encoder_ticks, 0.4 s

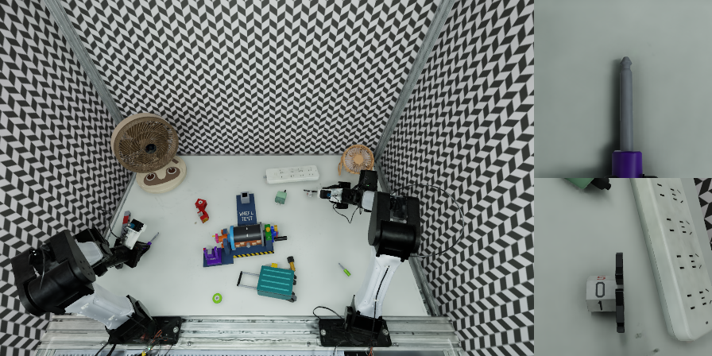R joints -13 116 67 -2 -49 -94, 473 -282 69, 56 64 -53, 75 -11 65, 23. L joints 41 91 29 -9 37 61, 264 399 15, 59 -29 -75, -44 -90 1, 12. Camera -114 -60 871, 64 1 -77, 1 -100 -1
1900,3368,2807,2025,1495,975,23,2515,3084,2381,1946,2471,2738,12

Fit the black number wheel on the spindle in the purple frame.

1900,3368,2807,2025,1495,975,23,2475,3056,2463,1752,2475,2797,0
